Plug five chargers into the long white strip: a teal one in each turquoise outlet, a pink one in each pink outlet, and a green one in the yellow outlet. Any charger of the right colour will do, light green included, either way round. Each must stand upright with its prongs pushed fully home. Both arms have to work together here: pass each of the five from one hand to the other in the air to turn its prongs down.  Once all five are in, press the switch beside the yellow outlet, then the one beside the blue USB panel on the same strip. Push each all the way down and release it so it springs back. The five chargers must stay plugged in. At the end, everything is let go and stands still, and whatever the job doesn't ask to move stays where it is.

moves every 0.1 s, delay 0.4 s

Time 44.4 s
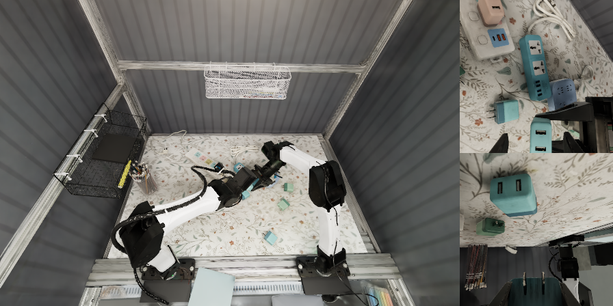C551 R524695358433563461544492411039 L514680357518570569571442539047

R498496498
R500498499
hold
hold
hold
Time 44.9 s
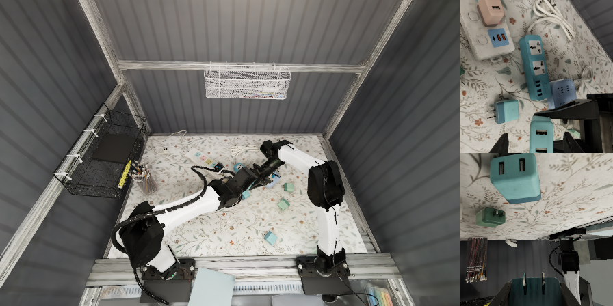C551 R522692357430559460545492411039 L514680357518570569571442539047

L506506502
L511510504
L514514505
L514517507
L511515507
L510512507
L509510507
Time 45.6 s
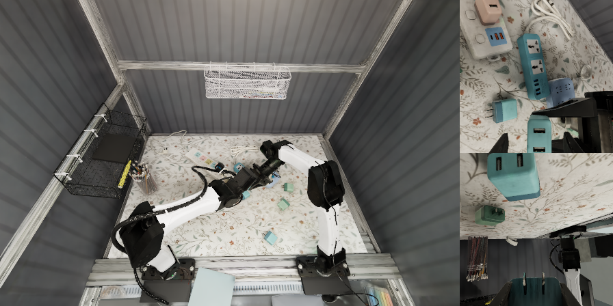C551 R522692357430559460544491411039 L515681357519569570571442538047

L510511507
L510512507
L510513506
L509511506
L507508505
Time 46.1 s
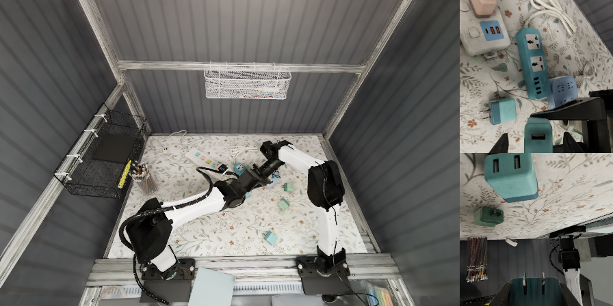C551 R522693357430559459544491411039 L518684358519570569572442538047

L505506505
L504506505
L504506504
L504506504
L503505504
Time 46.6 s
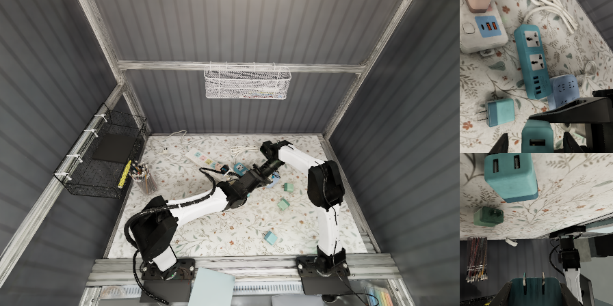C551 R522693357430559459544491411039 L519686359519569569572442538047

L503501503
L502498502
L501498501
hold
hold
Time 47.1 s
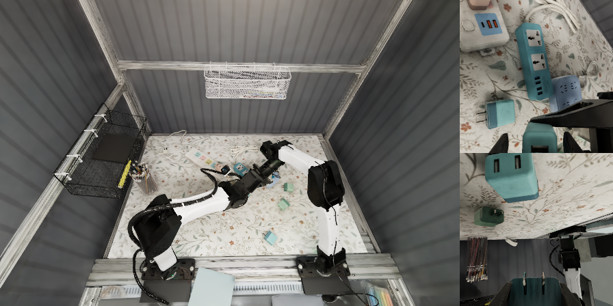C551 R522693357430559459544491411039 L520688360518570569572443539047

hold
hold
L499501500500501500460
L499501500500501500460
L499501500500501500473
L500501500500501500476
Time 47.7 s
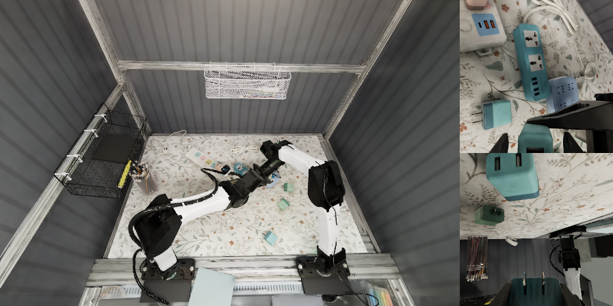C551 R522692357430559460544492411039 L520688360518569570571442539047

L500501500500501500476
L500501500500501500475
hold
hold
R500501500500500499524
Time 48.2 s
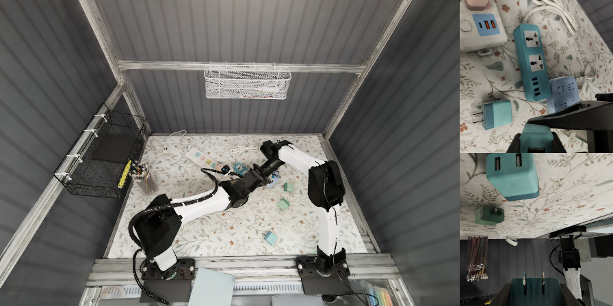C551 R522692357430559460544492411039 L520688360518569570571442539025

R500501500500500500524
R500500500500500500523
L499501498
L499501498
L499501498
L499501499
R508493505 L496503498
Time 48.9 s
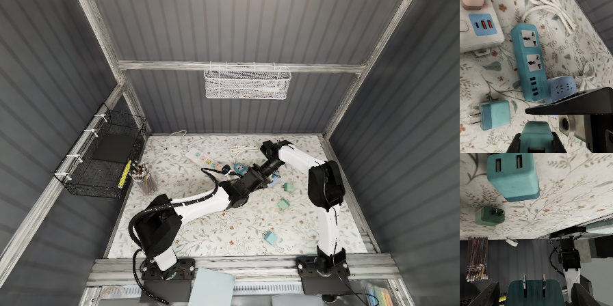C551 R522692357430559460544492411063 L521688360519569570572441538025

R517485510 L494504497
R523479513 L492505495
R526479514 L493502496
R528495502501497494500 L487495509500497501490
R527511492502495488500 L481488522499494503490
R528520487504494485500 L473484533498492505490
R528518486506494484500 L470485537496491508490
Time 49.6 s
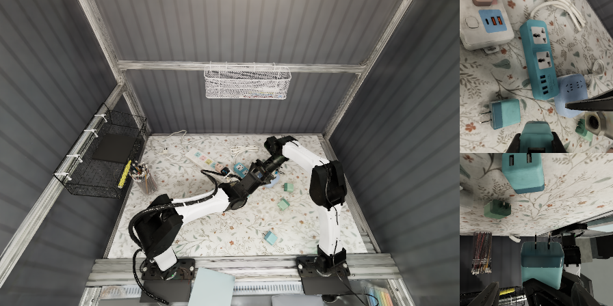C551 R527685362428559464542496410063 L518693358517572568574445540025

R528514489509494485500 L469494535494492511490
R521509494509495488500 L476502523493495511490
R522512496509495488500 L474504521492495512490
R524515497510496487500 L472501523492494512490
R527517496510495486500 L468498531492492512490
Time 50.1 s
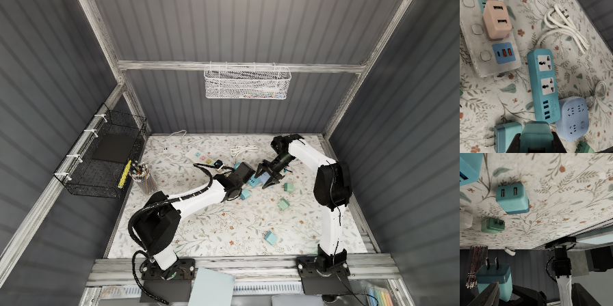C551 R537689358440571463546493411063 L509687370507573568571448548025

R522513498509496489500 L472498525493494510490
R522512501510496488500 L471500523493494511490
R524514500510496487500 L469500522492493513490
R527516498510495486500 L466499529492492514490
R522513499509496488500 L468499523493493513490
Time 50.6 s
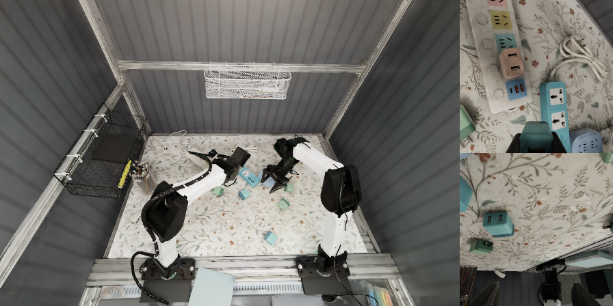C551 R544693355453582468549494413063 L500687382493578563571459558025

R523513500510496488500 L465499521493492514490
R524514500510495487500 L464499521492492515490
R527515498511495485500 L462497528492491515490
R522512501509496488500 L464499521493492514490
R526514500511495486500 L462503518491491515490
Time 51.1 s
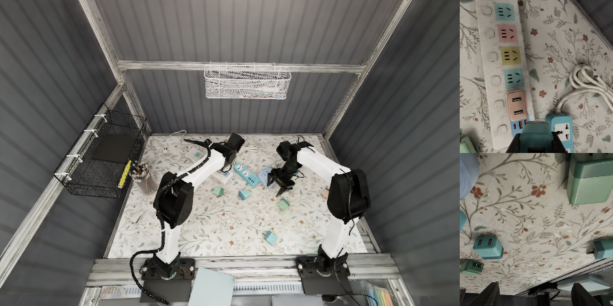C551 R552697352466591475552496414063 L491687392481581556570471565025

R530516500513494483500 L462505517489491516490
R527515499511495484500 L468505515491492514490
R528514501512495483500 L472515503490494514490
R528515503513494483500 L477522490488495513490
R523513502510494486500 L485516490491497511490
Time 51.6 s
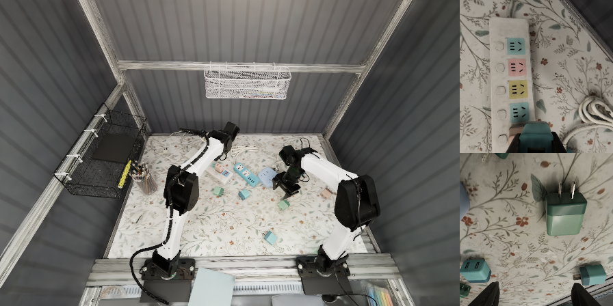C551 R561701349481597484555497416063 L482685406468581550565481573025

R514508505508496490500 L491517491493497508490
R506503510506497494500 L494517489495498507490
R503503508503497496500 L496517489496498506490
R503503505502498497500 L495519489496497506490
R503503504501498497500 L498511492498497505490
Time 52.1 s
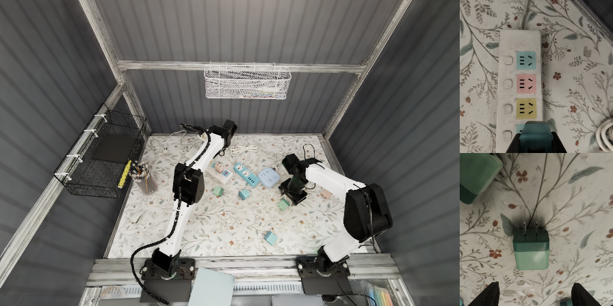C551 R570705346497600494557497418063 L477692408460582541563493577025

R502503503501498497500 L500506494499498504490
R501503501 L499508494499498505490
R500503500 L498511493498498505490
R500503500 L498512492498497505490
R500503500 L497511493498497505490
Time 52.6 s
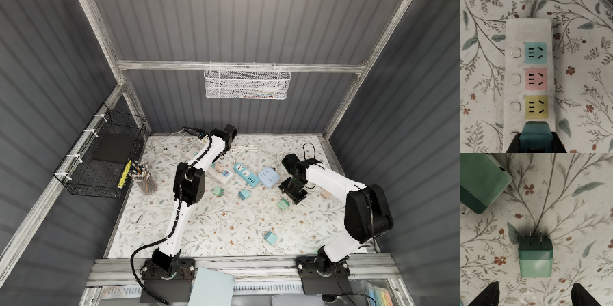C551 R571705348499600498559498419063 L477697405458583537563497577025

R500503499 L497509494498497505490
R500502499 L495508494498498505490
L495508495498498505490
L495507495498498505490
L495505495499498505490
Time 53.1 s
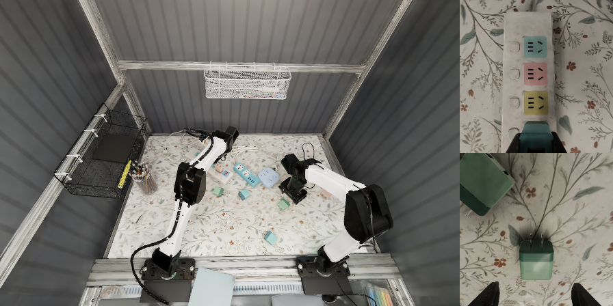C551 R571706348501600498560498420063 L478699404458583537563498577025

L495506495499498505490
L495506495498498505490
L496504496498499503490
L497502498
L498498499
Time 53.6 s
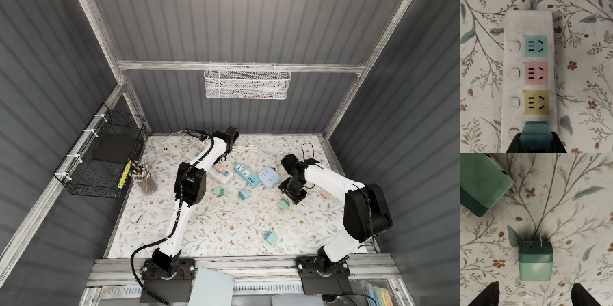C551 R571706348501600498560498420063 L477700404457583536563499578025

L499497499
L499497500
L500497500
L500497501
L501497501
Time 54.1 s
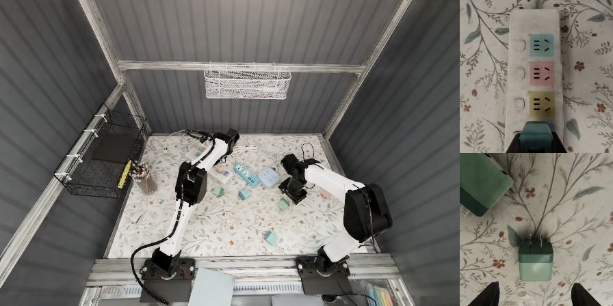C551 R571706348501600498560498420063 L476702403454582534562502578025

L501497501
L500498501
hold
hold
hold
R500509500 L502501500501499501490
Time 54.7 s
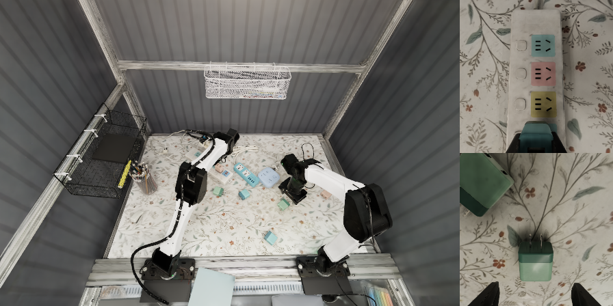C551 R571706348501600498560498420063 L476701403454582534562502578025

R500517500 L504503499500499502490
R500525500500501501500 L505504498
R500525502 L505506498
R499521505 L503509496
R498514507503501502500 L502509497
R497512507503501502500 L500508497
R498510506 L500508498
R498511504 L500508497
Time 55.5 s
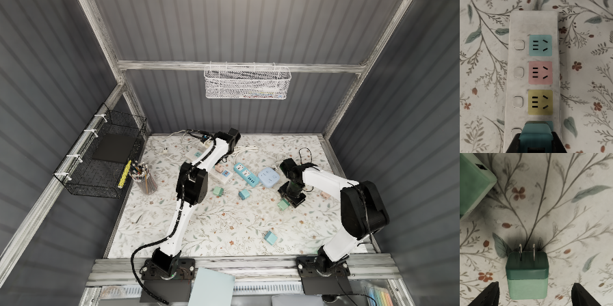C551 R572714346502600495560495420063 L478701403454581535562501579025

R499511503 L500508497
R499511503 L500508498
R499510503 L500508497
R499507503 L500508498
R499504503 L500504498
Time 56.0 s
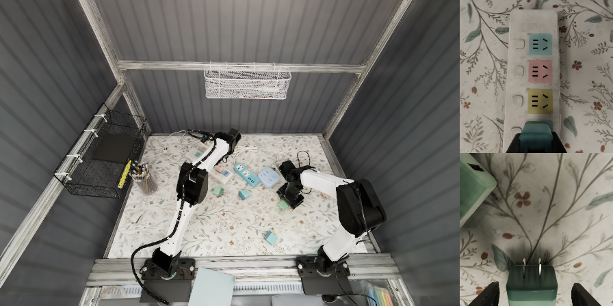C551 R571718347501600496560497420063 L478701403454581535561501579025

R499502502 L499502499
R499502502
R500502501
R500502501
hold
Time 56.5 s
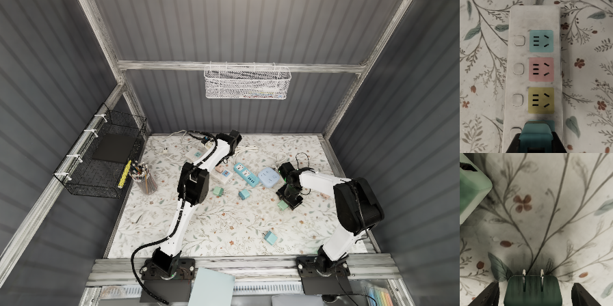C551 R571720348501600497560497420063 L478703403453581534561502579025

hold
hold
hold
hold
hold
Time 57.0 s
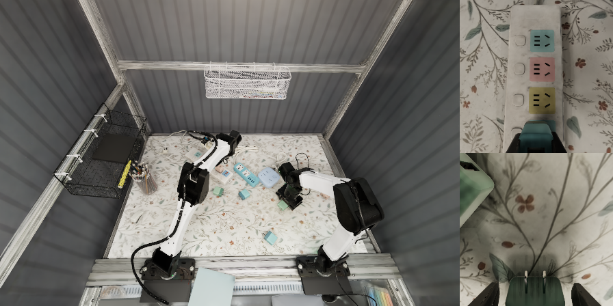C551 R571720348500600498560498420063 L478703403452581534561503579025

hold
R500500500499500500460 L500502499
R500500500499500500460 L500505499
R500500500500500500460 L501506500
R500499500500500500461 L502505501
R500499500500500499461 L502507501
R500499500500500499461 L503509501501500497490
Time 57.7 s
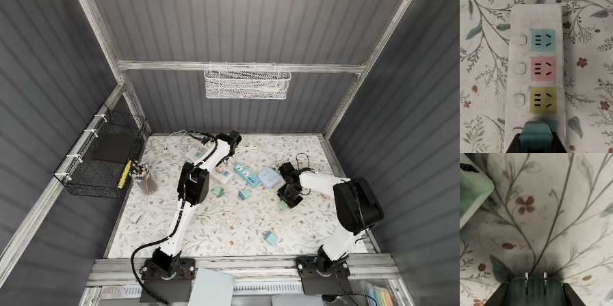C551 R571721348500600497559498419039 L478704402451581533561504579025

L502507500500500497490
L503504500500500497490
L503509499499500496490
L503516498498500496490
L503524496497500496490
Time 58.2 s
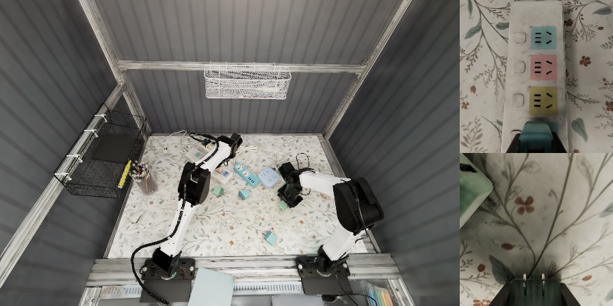C551 R571721348500600497559498419039 L478706402450579535562505579025

L504530495496500495490
L504534495494500495490
L504533495494500495490
L504533494493500494490
L504536493492500494490
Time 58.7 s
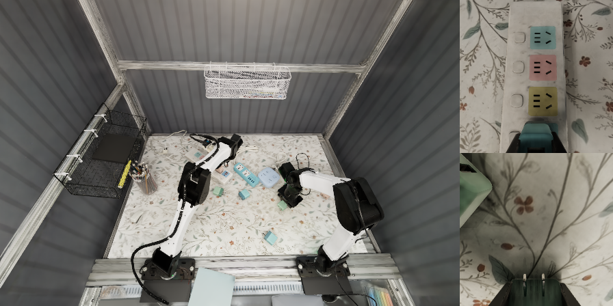C551 R571721348500600497559498419039 L478707402449578536562504578025

L504539492491500495490
L504542492491500495490
L504545491490500494490
L504548491490500494490
L504549491489500494490
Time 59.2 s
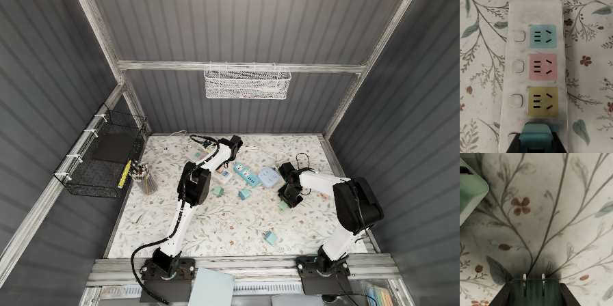C551 R571721348501600497559497419039 L478708402449578537562503579025

L504549491489500494490
L504549491489500494490
L504549491489500494490
L504549491489500494490
L504549491489500494490
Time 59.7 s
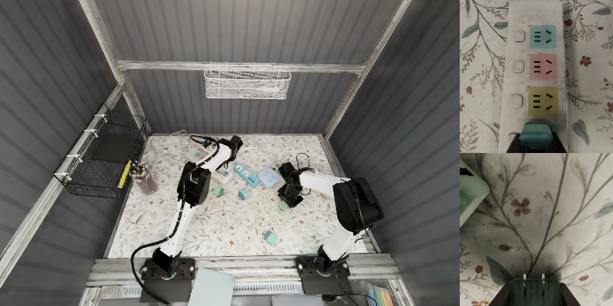C551 R571721348501600497559497419039 L478708402449578537562503579025

L504549491489500494490
L504549491489500494490
L504549491489500494490
L503535493492500496490
L502522496495500498490
L501512498497500499523
L499501500500500500523
L500502500500500500521
L500499501
R499487500 L501488502
R499474500 L500478502
R490461500498500504490 L505466495504501496500
R482454497495499507490 L510456488508502493500
R470460494492499511490 L515457475511504490500
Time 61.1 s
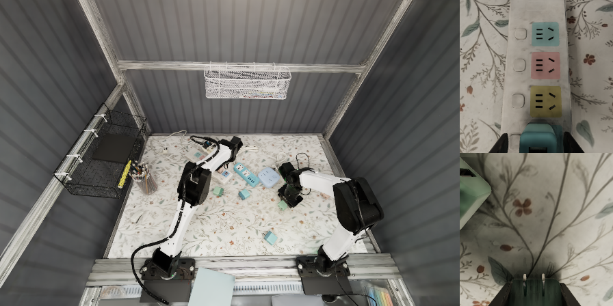C551 R571720348501600497559497419039 L478709401449578536562504578047

R462470489488498514490 L524455470516505485500
R460481485486499514490 L528459471518506483500
R458488485484499515490 L531465475519506480500
R456490486483499516490 L533472478519506479500
R456489488484499516490 L533475478518506478500
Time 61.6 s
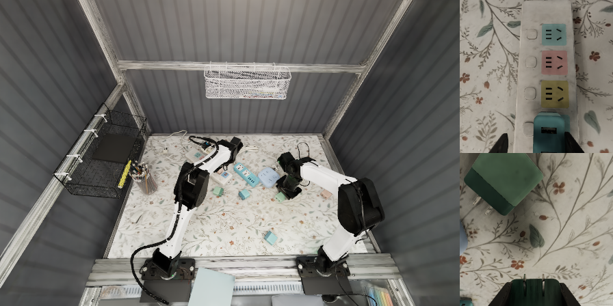C551 R563706353492600497560503420039 L478702392451578539564502577047

R454486490485499517490 L535473477519506478500
R453485490484499518490 L536471476519506477500
R453485489484499518490 L535470476519506477500
R453485489484499518490 L534470476519506477500
R452485488484499518490 L533471475519505477500
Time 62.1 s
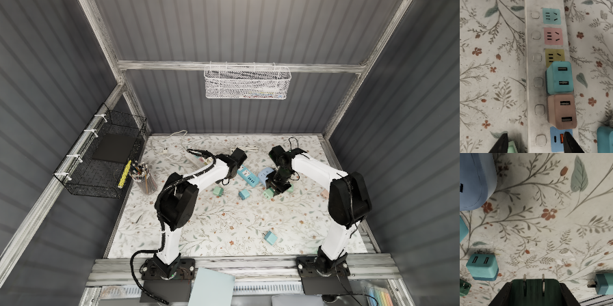C551 R547701354475595484561503421039 L485696377465576554569482570047

R453484489484499518490 L532471476518505478500
R456484490484499517490 L531470476518505478500
R463485490485499515490 L527469480517504479500
R469486490486500513490 L524470483516503481500
R474487489488500511490 L521472487514502483500
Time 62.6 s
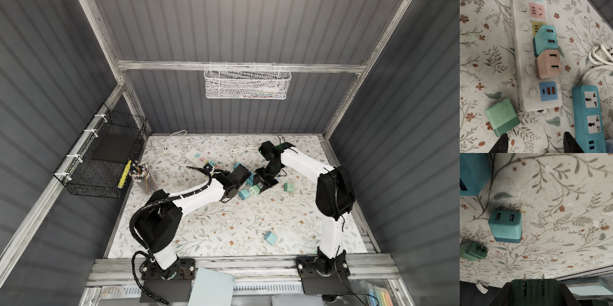C551 R529697355457586472562505422039 L495692363484571568570459559047

R481489489490500509490 L517475493512501485500
R487492490492500507490 L515477495510500487500
R492494491493500505490 L513477496510500487500
R495496492494500503490 L513478495509501488500
R496496492494499503490 L511479495508501488500
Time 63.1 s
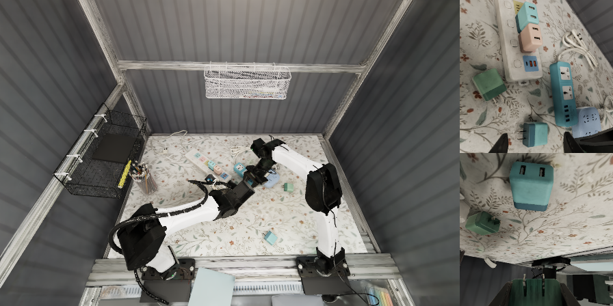C551 R518693355447577464562506422039 L502688353497563577567443548047

R496496492494499503490 L511479496508501489500
R496497492495499503490 L512479496507501489500
R497498493496500503490 L512480496507502489500
R498498495497500502490 L510481498506501490500
R499499496 L508482500506501490500
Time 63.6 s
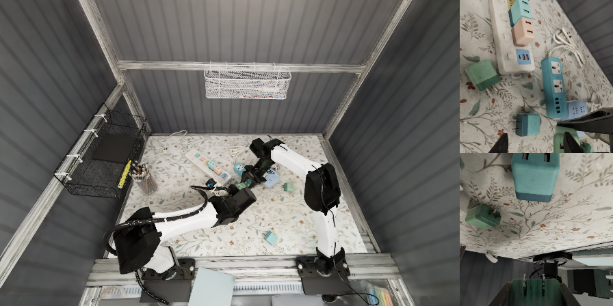C551 R517693354445575462561505421039 L504686350501559581564437544047

R500501497 L508482502505500491500
R501501498 L507483502504501491500
R501502498 L508483502504501492500
R501502499 L508483502504501492500
L507485502503501493500
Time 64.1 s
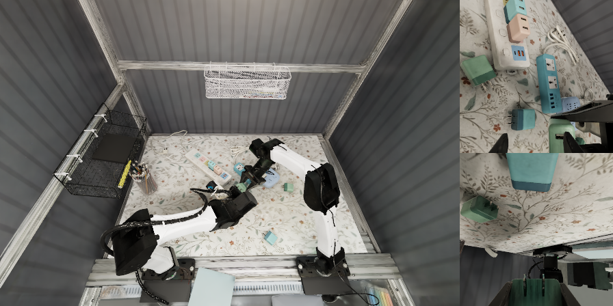C551 R516691353443572460561504421039 L505685348503556582563435542047

L505490501502501495500
L504495501
L503498500
hold
hold
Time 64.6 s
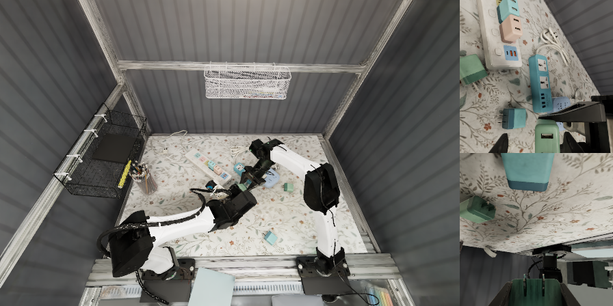C551 R516692353443572459561504421039 L507681349507553584559430540047

hold
L507505503
L512509506
L515512508
L516514509
L513509507
L512506507
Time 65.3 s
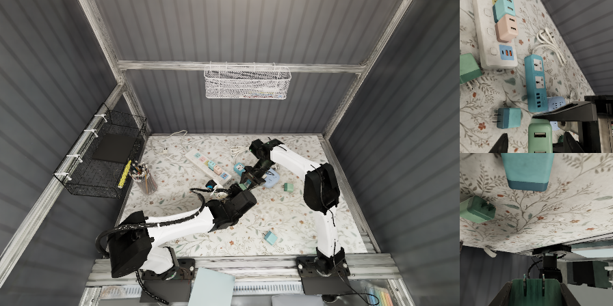C551 R516692353443572459561504421039 L508681349508552585558428539047

L510505507
L510507507
L509509508
L509509508
L508508507
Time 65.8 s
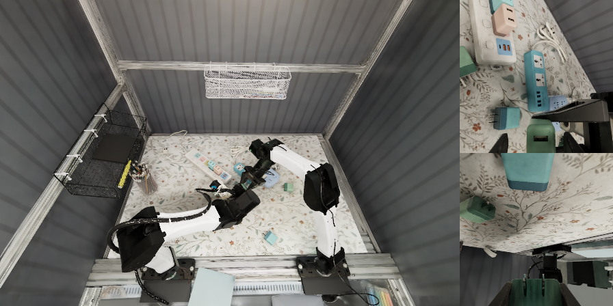C551 R516692353443572459561504421039 L511684351508553585558428539047

L507505505
L505504504
L504503504
L503503504
L503504504
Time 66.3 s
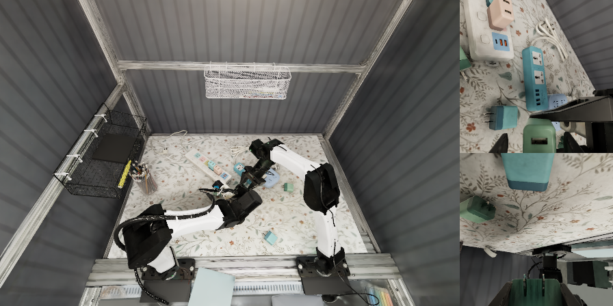C551 R516692353443572459561504421039 L513687352508553585558428539047

L502503503
L500503503
L499501502
hold
hold
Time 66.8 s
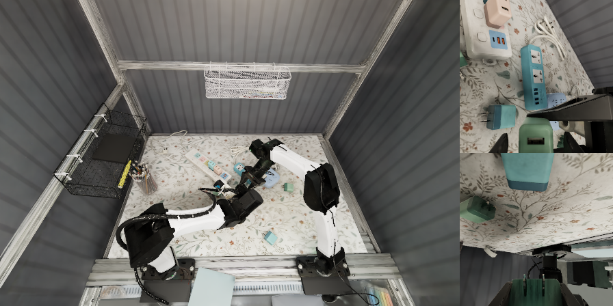C551 R516692353443572459561503421039 L515687353509553584558428539047

hold
hold
L500500500500499500460
L500500500500499500460
L500500500500499500472
L500500500500499500475
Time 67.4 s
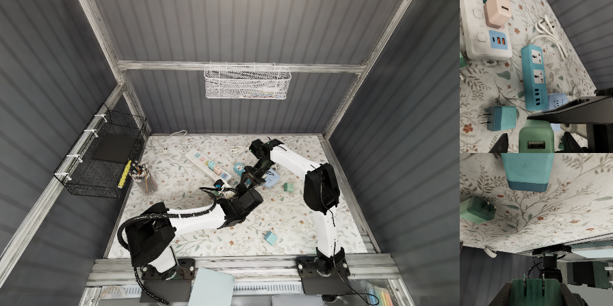C551 R516692353444572459561504421039 L514687353509553584558429539047

L500500500500499500475
L500500500500499500475
hold
hold
R500500499500500500524
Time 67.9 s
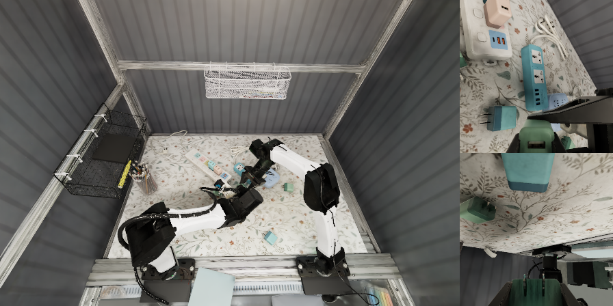C551 R516692353444572459561504421039 L514687353508553584559429539025

R500500499500500500524
R500500500500500500522
L498499499
L498499499
L498499500
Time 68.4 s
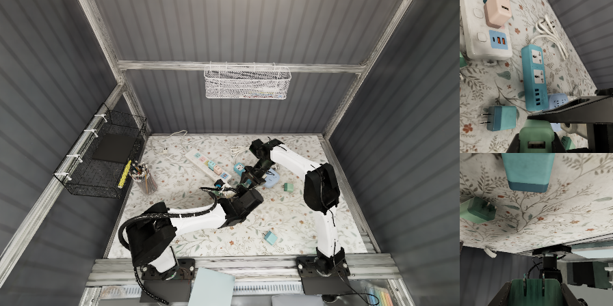C551 R516692353444572460561504421062 L515688354508554584558429540025

R508490505 L496501498
R516481510 L494504497
R520474513 L492506496
R524475514 L490508495
R530490506499498496500 L484504507498499502490
R535505500498498493500 L479497520496498503490
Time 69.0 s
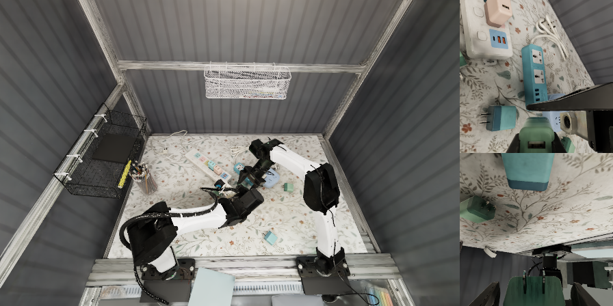C551 R516690353444572460561504421062 L515688354508554584558429540025

R542515497499498491500 L474493531494497505490
R548516498501498490500 L474492534492498506490
R551512498504498491500 L478493533491500507490
R541502499506497493500 L485501522491502507490
R540498499508497494500 L484507521489503509490
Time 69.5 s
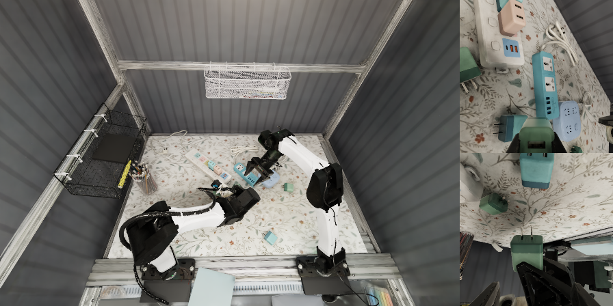C551 R526684358444574462560505420062 L507690358500556583559433546025

R541500500508496493500 L482509523487503510490
R546504498507497492500 L478506530487501510490
R539504500506497493500 L483504524489502508490
R540504501507497493500 L483506521488502509490
R541504501508497492500 L482507521487502509490
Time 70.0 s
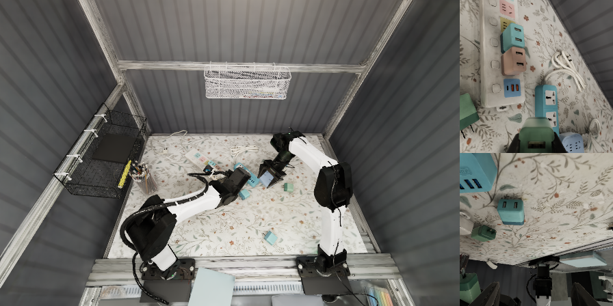C551 R542689359452580465560501420062 L498687371491562578560441554025

R546505501508497492500 L478506528487501509490
R539503501507497493500 L480506522489501508490
R540504503507497493500 L480507521488501508490
R541506502507496492500 L481507522487502509490
R546507501507496491500 L478506528486501509490
